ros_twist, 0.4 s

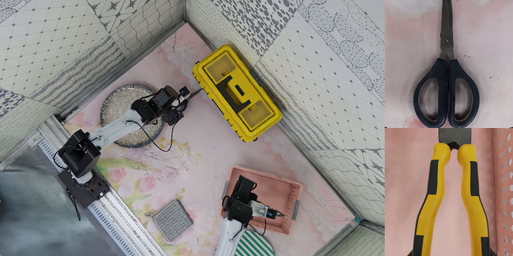R 438 -199 88, 26 -45 -85, -82 -57 4, 48. L 460 299 55, 43 -5 -90, -10 -100 0, 87. Camera 402 111 1210, 5 6 -100, 76 -65 0

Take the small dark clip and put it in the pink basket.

right_twist: {linear: {x: -0.001, y: 0.000, z: -0.105}, angular: {x: 0.00, y: -0.01, z: 0.00}}
right_gripper: {position: 0.005}
left_twist: {linear: {x: 0.021, y: 0.002, z: -0.028}, angular: {x: 0.01, y: 0.00, z: 0.01}}
left_gripper: {position: 0.089}
